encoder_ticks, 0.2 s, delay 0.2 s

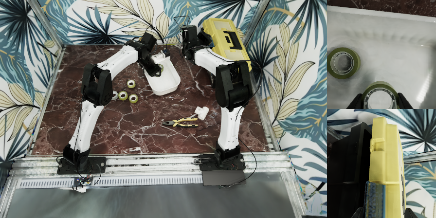R joints 17 115 89 -5 51 -45, 549 -272 203, 73 -59 -35, 6 -45 89, 45. L joints -31 142 128 -53 14 29, 471 -27 65, 19 -41 -89, -89 -45 2, 41. Camera -174 -34 842, 47 -2 -88, -3 -100 1
2241,3361,3055,1994,2631,1535,45,1690,3661,3507,1449,2213,2373,41

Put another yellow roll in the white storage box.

2241,3361,3055,1994,2631,1535,44,1685,3677,3452,1548,2241,2407,29
